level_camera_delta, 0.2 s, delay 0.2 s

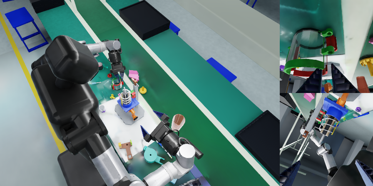R 44 902 404, -51 34 79, -63 47 -62, 103. L -151 1163 855, 17 85 -50, 94 0 33, 18. Camera 1228, 0 84 53, 100 0 0

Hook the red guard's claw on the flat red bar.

R500500500500500500501 L500500500500500500482
